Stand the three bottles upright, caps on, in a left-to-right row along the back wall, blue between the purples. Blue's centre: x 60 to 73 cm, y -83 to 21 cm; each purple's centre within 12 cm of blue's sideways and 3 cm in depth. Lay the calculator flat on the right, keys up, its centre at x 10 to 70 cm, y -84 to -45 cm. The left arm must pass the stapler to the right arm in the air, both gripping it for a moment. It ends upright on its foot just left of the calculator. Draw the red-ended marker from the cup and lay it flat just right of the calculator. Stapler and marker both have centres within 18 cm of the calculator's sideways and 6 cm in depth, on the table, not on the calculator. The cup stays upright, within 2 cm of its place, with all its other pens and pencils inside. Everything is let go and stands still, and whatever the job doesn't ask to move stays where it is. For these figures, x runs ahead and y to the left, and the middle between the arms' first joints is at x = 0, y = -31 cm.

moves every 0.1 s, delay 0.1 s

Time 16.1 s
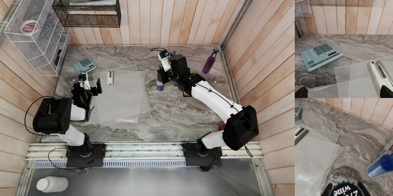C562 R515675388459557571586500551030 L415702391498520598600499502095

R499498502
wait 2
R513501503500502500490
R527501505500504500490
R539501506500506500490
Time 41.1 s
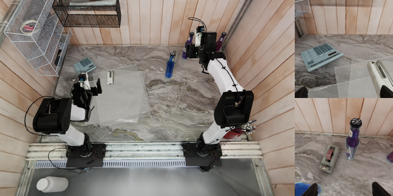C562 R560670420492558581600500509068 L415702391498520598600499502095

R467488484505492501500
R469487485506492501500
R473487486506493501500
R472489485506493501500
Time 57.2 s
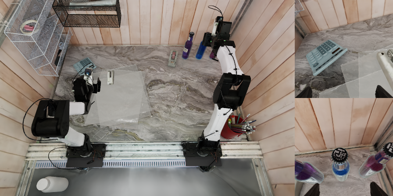C562 R590672441511557581599499487060 L414704396493535593597525497082

R502498443487494501494 L496505505488501518495
R498498457491495501500 L498503504491501514500
R497497457491494502490 L498503504491501514493
R498498454490494502490 L497505504490501514493
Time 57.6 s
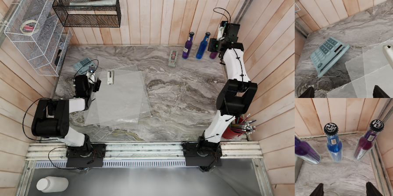C562 R593672428509565575599498489050 L413705398489542590592539493076

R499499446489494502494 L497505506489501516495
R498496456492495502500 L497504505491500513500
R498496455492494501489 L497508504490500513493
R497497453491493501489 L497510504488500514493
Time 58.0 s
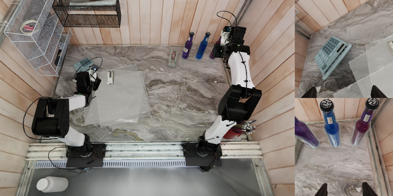C562 R595672416507572569600498492040 L413705400484546587586549489070

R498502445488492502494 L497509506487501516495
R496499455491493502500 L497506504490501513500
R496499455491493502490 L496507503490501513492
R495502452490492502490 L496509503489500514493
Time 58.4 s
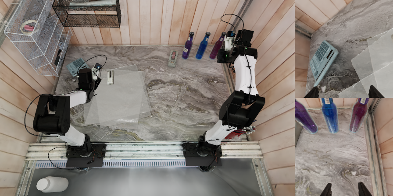C562 R598672404505578562600497496028 L412707401479552583579559483063

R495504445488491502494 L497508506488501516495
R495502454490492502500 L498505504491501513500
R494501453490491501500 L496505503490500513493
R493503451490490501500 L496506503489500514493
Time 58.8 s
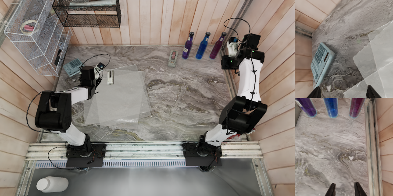C562 R600672394503583556600496500023 L412708403474555580572566478059

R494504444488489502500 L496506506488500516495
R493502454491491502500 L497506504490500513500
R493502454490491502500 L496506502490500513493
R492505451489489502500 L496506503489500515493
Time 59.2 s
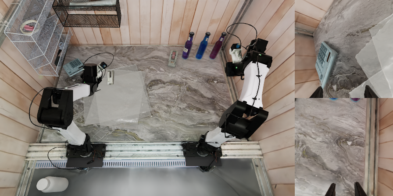C562 R602673382501588548600495506023 L411708405468557575563572472054

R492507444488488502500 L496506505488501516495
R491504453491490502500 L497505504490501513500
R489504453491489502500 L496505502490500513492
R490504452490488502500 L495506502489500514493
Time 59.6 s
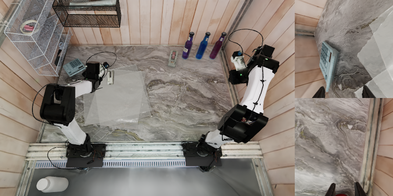C562 R604674370500592540599494513023 L410709407462559571554577465048

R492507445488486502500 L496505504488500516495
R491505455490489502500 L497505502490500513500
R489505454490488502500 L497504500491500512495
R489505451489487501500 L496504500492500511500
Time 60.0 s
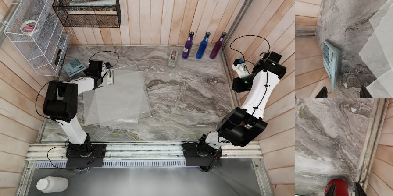C562 R606676359498595532597494522023 L410710409455559567544580459043

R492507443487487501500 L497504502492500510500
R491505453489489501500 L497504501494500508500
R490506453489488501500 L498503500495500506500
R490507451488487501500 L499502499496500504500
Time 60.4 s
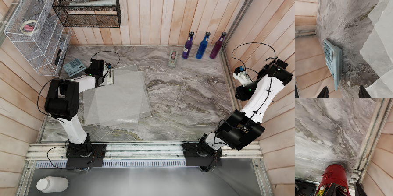C562 R608677348498597524595494531023 L409711410451559565538581455040

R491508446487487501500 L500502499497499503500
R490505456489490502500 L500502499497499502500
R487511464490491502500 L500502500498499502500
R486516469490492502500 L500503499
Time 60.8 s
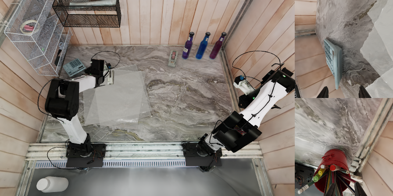C562 R610679337499599515592495539023 L409711409450559564536581454040

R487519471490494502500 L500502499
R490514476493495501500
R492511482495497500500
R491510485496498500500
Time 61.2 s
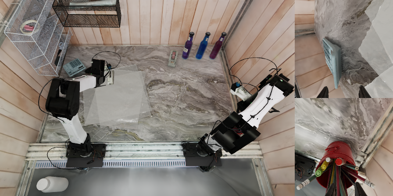C562 R609684331499600507590498544023 L409711409449559563535581453040

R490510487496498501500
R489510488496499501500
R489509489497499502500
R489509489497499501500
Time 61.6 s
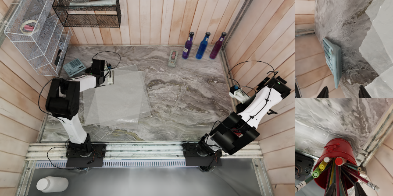C562 R609688329500600504590498545023 L409711409449559563535581453040

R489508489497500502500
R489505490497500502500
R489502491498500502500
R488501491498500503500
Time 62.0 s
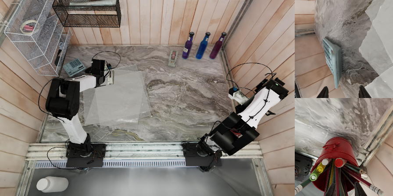C562 R610690329502600503589497545023 L409711409449559563535581453040

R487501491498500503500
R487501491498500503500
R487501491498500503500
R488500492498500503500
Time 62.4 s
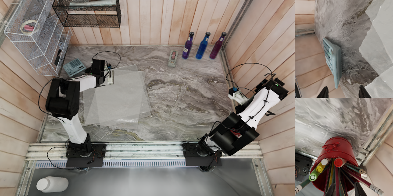C562 R609690328502600502589497545023 L409711409449559563535581453040

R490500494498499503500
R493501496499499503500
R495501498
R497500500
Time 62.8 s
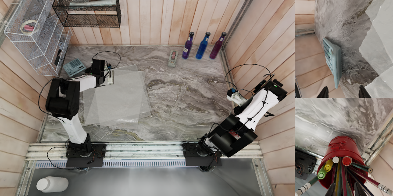C562 R607690327500600501589499545023 L409711409449559563535581453040

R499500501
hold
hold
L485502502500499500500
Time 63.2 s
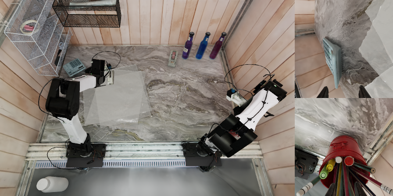C562 R607690326500600501589500545023 L409711409449559563535581453040

L471504504500497500500
L460507507500496500500
L451508508499496500500
L457507509499497500500
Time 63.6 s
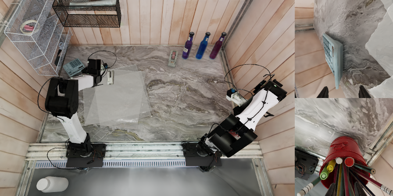C562 R606690326499600501589500545023 L401713410447559560538581455040

L469508514
L479510517
L484512517500503501500
L487510513
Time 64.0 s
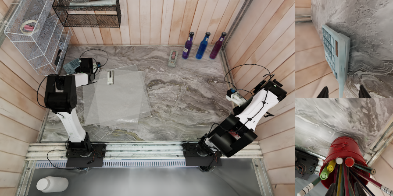C562 R606690327499600501589500545023 L391716414445559558540580456040

L488507511
L489504510
L490503509
L490504507
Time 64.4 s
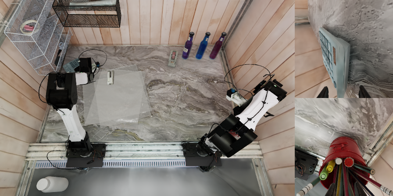C562 R606690327499600501589500545023 L388719417445559559539581455040

L490505506
L491506506
L490506506
L492504504
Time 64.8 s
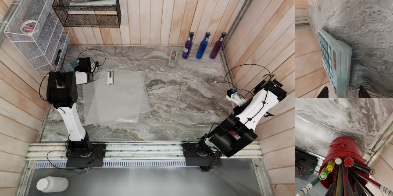C562 R606690327499600501589500545023 L387721420445559559539581455040

L493502503
L495500501
L495499501
L495500500
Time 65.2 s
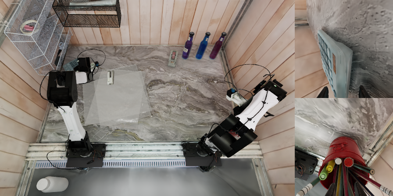C562 R606690327499600501589500545023 L386722420445559559539581456040

L495501500
L496500500
L498500500
hold
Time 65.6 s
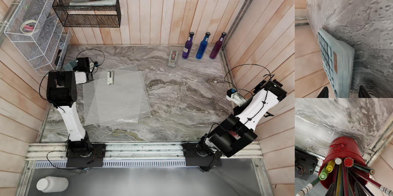C562 R606690327499600501589500545023 L385722420445559559538581455040

hold
hold
L500501500500500500461
L500501500500500499461
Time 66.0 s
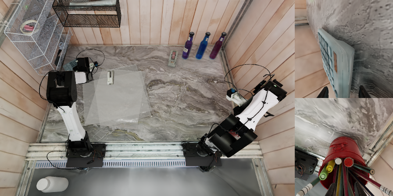C562 R606690327499600501589500545023 L385722420445559559538581455030

L500501500500500499482
L500501500500500500488
L500500500500500500488
L500501500500500499488
L503488499
L506476498
L508467497
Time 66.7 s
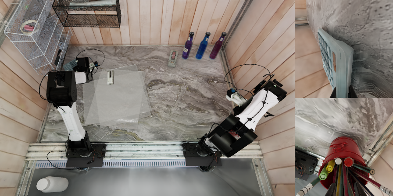C562 R606690327499600501589500545023 L385722420445559559538581454014

L511457497
L508460498
L506464502505499501490
L506470503506499501490
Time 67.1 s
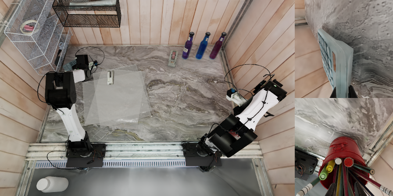C562 R606690327499600501589500545023 L386717419447563557539578450014

L505474503506499501490
L504474503507499501490
L504473504507499501490
L503474504507499501490
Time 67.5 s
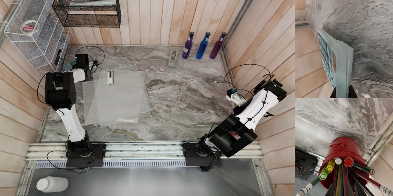C562 R606690327499600501589500545023 L387717419447563557539577450014

L501481503505498501490
L498491501503498501490
L497499500
L498502499
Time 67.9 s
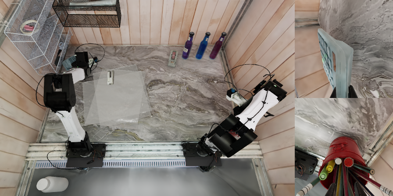C562 R606690327499600501589500545023 L387711420446560559539580455014

L499502500
L499502500
L499502500
L500502500
L500502500
L500502500
L500502500
L500502500
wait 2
L500502500
L500502500
L500502500
L500502500
L514500496499505500490
L527497493499509500490
L540494489499513500490
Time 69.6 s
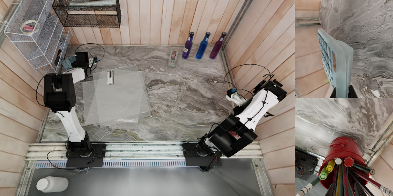C562 R606690327499600501589500545023 L388711419446559560539581455014

L548487488500516500490
L549480489502517500490
L535482493502513500490
L534485492502513500490
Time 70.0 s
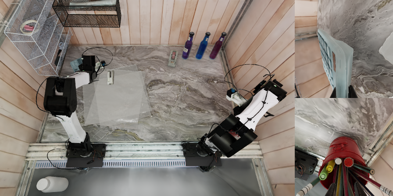C562 R606690327499600501589500545023 L402709415454560566532580449014

L537489491500514500490
L544490487499516500490
L538490490500514500490
L537490489500514500490
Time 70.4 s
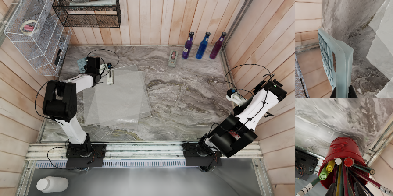C562 R606690327499600501589500545023 L413706413463559572526581447014

L537491487499514501490
L543491485499516501490
L536491488499514500490
L536491487499514500490
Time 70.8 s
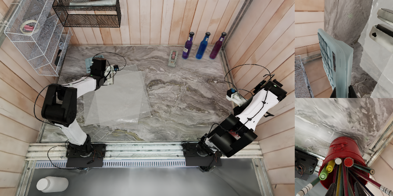C562 R606690327499600501589500545023 L424704410472558576519581445014

L536493486498514501490
L542494483497516501490
L536496485497514501490
L536495484497514501490
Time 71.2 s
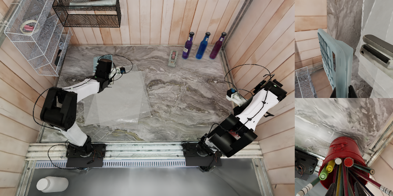C562 R606690327499600501589500545023 L436701407482558580513582444014

L536496483497514501490
L541495482497516501490
L535496484498514501490
L535496484498514501490
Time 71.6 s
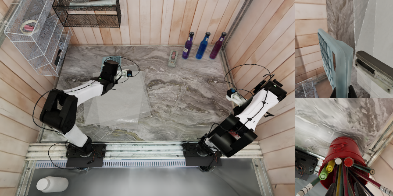C562 R606690327499600501589500545023 L447699404492558581506582442014

L536496484498514501490
L542496482498516501490
L535495485498514501490
L535493486499514501490
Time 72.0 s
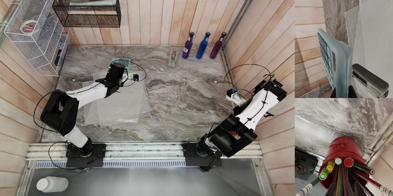C562 R606690327499600501589500545023 L458699400502559581498581441014

L537492487500515501490
L544490486500517500490
L539490489500515500490
L540490491501514499490
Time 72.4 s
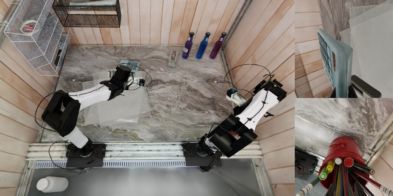C562 R606690327499600501589500545023 L471698395513559579489580442014

L540494490500515500490
L547498487500517501490
L539500490499514501490
L540503490499515501490
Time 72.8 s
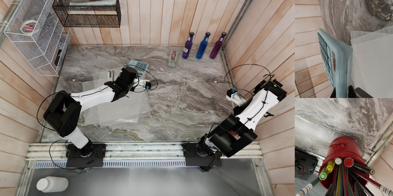C562 R606690327499600501589500545023 L480696392522559578483581444014

L542503490499515500490
L548503489500517500490
L541501490500515500490
L542501490500515499490
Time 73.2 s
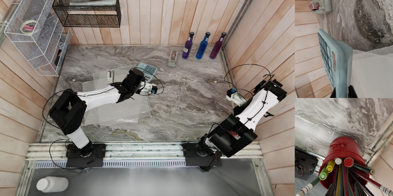C562 R606690327499600501589500545023 L491698388530560574476580445014

L544501490501516499490
L550502489501517499490
L542502489501515499490
L543503488500516499490
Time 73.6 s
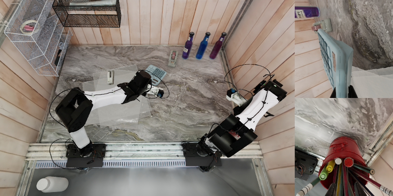C562 R606690327499600501589500545023 L502700385539560570469580449014

L544503489500516499490
L550504488501518499490
L542503488501516499490
L542504486500516499490
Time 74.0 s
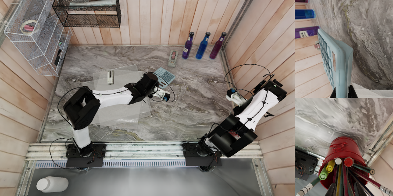C562 R606690327499600501589500545023 L513702382547560565463580453014

L544504486500516499490
L551505486500518498490
L542505486500516499490
L541506484500517499490
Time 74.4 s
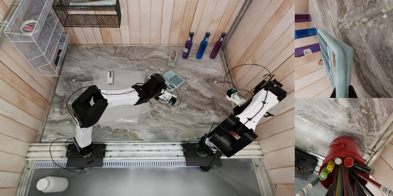C562 R606690327499600501589500545023 L527704378556560557457580458014

L543506484500517499490
L550506483500519499490
L541506484500516499490
L538513482500516500490
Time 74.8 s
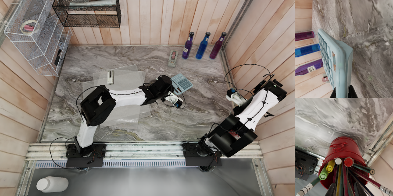C562 R606690327499600501589500545023 L536706376562559552454581463014

L534518484499515500490
L530517488499513500490
L523520490499511499490
L516518491500509499490
